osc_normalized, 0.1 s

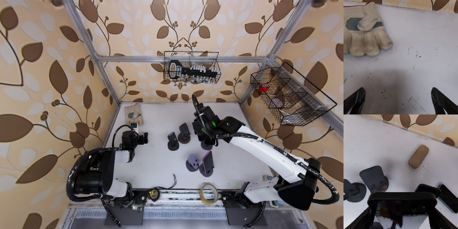R 326 -97 251, 69 3 -73, 23 -96 18, 71. L 368 291 61, 84 -10 -54, -5 -99 12, 93. Camera -61 63 802, 64 1 -77, 1 -100 0

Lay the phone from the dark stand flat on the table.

[-0.025, -0.140, -0.044, 0.024, 0.070, -0.050, 0.34, 0.000, 0.000, 0.000, 0.000, 0.000, 0.000, -1.00]
